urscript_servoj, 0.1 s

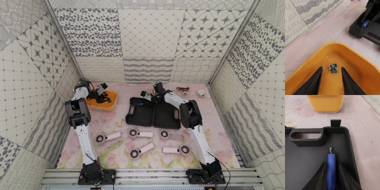R joints 25 148 121 -31 -39 -46, 499 37 24, 11 75 -66, 99 -15 -1, 29. L joints 16 140 116 -51 47 69, 535 331 63, 37 -67 -65, -86 -50 2, 49. Camera -120 62 886, 64 -1 -77, -1 -100 1
servoj([0.4344, 2.5912, 2.1064, -0.5334, -0.6830, -0.7946]) # right
rq_move(172) # right
servoj([0.2764, 2.4429, 2.0317, -0.8848, 0.8265, 1.2032]) # left
rq_move(117) # left

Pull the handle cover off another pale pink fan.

servoj([0.4353, 2.5558, 2.1456, -0.6030, -0.6813, -0.7886]) # right
rq_move(171) # right
servoj([0.2759, 2.4176, 2.0653, -0.9460, 0.8267, 1.2047]) # left
rq_move(114) # left
